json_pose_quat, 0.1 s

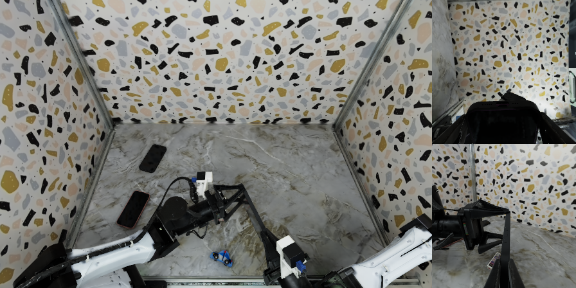R 70 -68 312, 91 42 2, 41 -91 8, 9. L 191 -12 285, 40 -91 10, -8 7 99, 74. Camera -138 62 889, 65 -1 -76, 0 -100 1
{"right": {"position": [0.070, -0.068, 0.312], "rotation": [0.124, -0.679, -0.176, -0.702], "gripper": 0.009}, "left": {"position": [0.191, -0.012, 0.285], "rotation": [0.722, 0.659, 0.126, 0.168], "gripper": 0.074}}

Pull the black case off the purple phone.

{"right": {"position": [0.063, -0.061, 0.307], "rotation": [0.140, -0.678, -0.190, -0.696], "gripper": 0.000}, "left": {"position": [0.193, -0.015, 0.283], "rotation": [0.718, 0.663, 0.128, 0.171], "gripper": 0.064}}
